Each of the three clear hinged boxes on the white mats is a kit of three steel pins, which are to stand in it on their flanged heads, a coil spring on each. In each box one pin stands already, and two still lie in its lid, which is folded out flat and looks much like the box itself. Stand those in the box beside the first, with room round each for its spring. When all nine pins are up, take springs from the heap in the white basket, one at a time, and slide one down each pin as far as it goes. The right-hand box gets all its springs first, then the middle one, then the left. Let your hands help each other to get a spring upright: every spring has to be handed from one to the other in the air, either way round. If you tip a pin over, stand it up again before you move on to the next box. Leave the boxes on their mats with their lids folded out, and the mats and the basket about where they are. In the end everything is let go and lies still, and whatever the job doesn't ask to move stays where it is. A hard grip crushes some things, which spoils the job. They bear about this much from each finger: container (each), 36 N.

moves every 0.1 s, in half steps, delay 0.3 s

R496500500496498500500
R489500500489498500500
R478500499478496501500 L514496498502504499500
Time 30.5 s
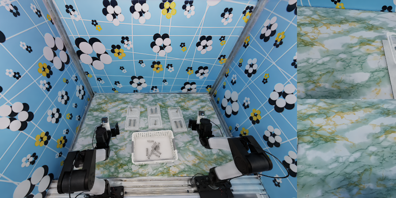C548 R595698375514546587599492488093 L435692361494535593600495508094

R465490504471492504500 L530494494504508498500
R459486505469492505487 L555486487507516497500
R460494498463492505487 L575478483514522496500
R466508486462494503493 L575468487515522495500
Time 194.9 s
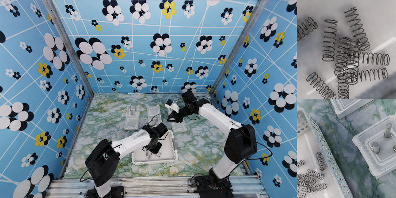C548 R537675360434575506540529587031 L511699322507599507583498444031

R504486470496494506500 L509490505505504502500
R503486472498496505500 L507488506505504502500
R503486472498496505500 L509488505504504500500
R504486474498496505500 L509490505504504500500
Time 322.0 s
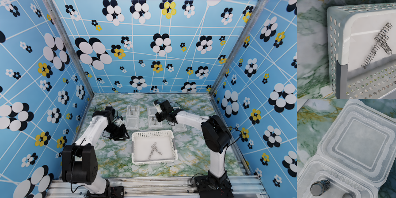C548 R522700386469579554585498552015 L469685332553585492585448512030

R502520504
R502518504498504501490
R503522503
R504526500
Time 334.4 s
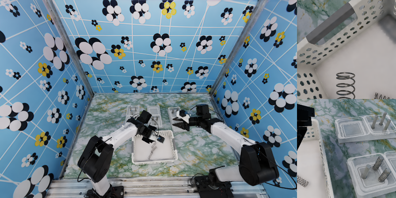C548 R543673354413544523521491597034 L521688334568573495458533416015

L511428565506480439490
L509426566506480439490
L507430567506478439490
L504438566502478440490
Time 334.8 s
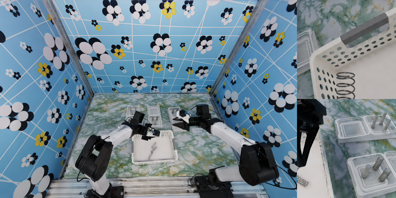C548 R543673354413544523521491597034 L520686342586551503482537409015

R489498500 L503440566503478442490
R477498503 L501434567505476441490
R466494506 L498430560510478448490
R457494507 L495430550511482456490
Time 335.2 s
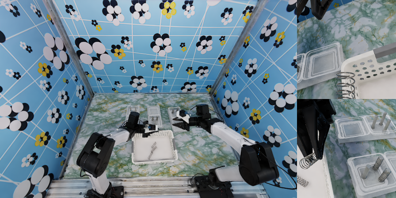C548 R543673355413544523522491597034 L520683349595529512502533406015

R461498510 L494430542515484463490
R468502512 L492438536513486470490
R476504510 L491450530511486476490
R478504510 L489460529511486480490
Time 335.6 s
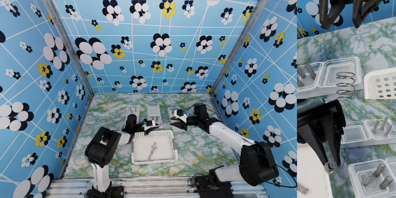C548 R538671355413544523521490597034 L520681355597512519515529405015

R479502507498500501500 L488466527510486483490
R477504508 L488470527509486485490
R476504506 L486472528509484485490
R483504505 L488474527510486489490
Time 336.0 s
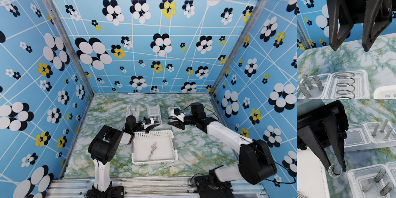C548 R535671356413544523522491597034 L521677356598502521520527406015

R488504503 L487476525509486492490
R493504503 L488476523510488493490
R494506502 L488478523510488493490
R494506502 L488478523510488493490
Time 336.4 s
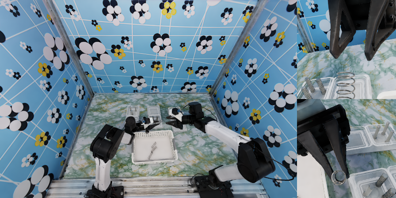C548 R532671356413543523521491597034 L520677357597499522522526406015

R494506502 L488480523511488495490
R494506502 L491482519509490496490
R496504500 L495486513506494498490
L499490507
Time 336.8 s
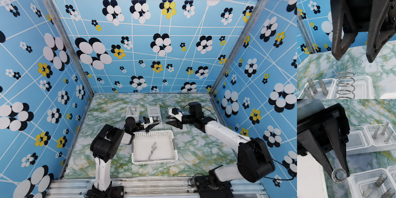C548 R532671356413544523522492597034 L520675358597497525525527407015

L500494504
L501494502
L501494502
L501496502
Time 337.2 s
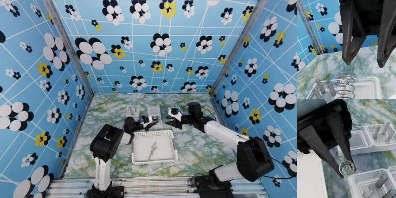C548 R531671357413544523521491597034 L519675360596495527528528408015

hold
hold
hold
hold
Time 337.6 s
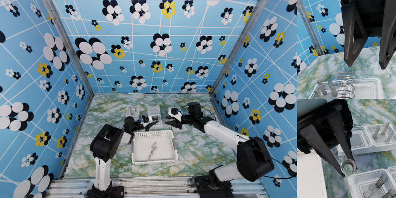C548 R531671357413544523521491597034 L519674360596495528528529408015

R492500501
R484500503
R470498506
R465494511
R468492512501500502500
R481492511
R485494511
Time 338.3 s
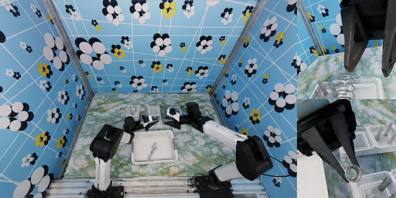C548 R527672356413544522520492598034 L519674360596495528528529409015

R484494509
R482492508
R485492506
R488492507
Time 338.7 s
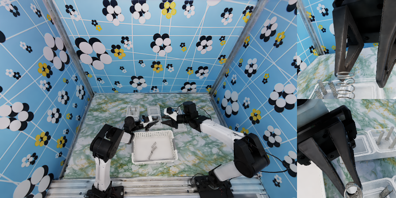C548 R524671357413544521520492598034 L519674360596495528528529408015

R488492507
R488494507
R492494506
R496496506
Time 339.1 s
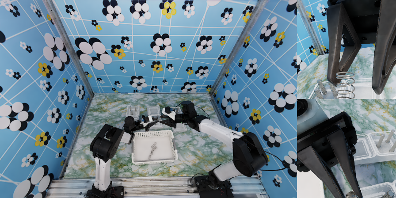C548 R522670358413544521520492598035 L519674360596495528528529408015

R498496505
R498496505
R497496503
R497498503
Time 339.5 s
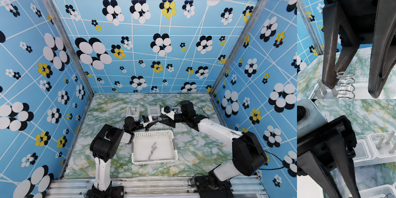C548 R521670358413544522520492598035 L519674360596495528528529408015

hold
R501500502500500500465
R500498500500500500465
R500498500500500500486
R500498500500500500486
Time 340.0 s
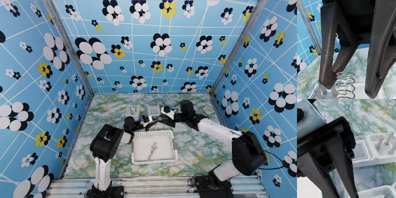C548 R521670358413544522521492598025 L519674360596495528528529408015

R500498500500500500486
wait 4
L499500498500500500514
L499500498500500500514
L499500498500500500519
R501504497 L497502497500500500508
R502506495 L487502495
